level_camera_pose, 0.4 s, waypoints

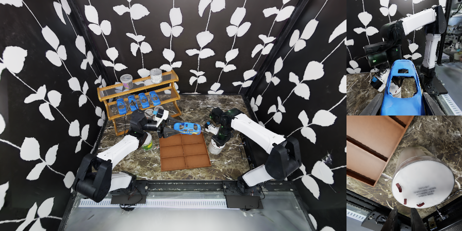R 270 739 366, 5 100 -6, 79 0 62, 18. L 27 562 364, 99 -5 -12, -12 2 -99, 50. Camera 873, 1 79 61, 100 -1 0
R567685341505600494579500562018 L507640341599495488488502401050

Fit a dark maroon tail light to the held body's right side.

R569686340508599491579499561018 L507640342599494490490502401007
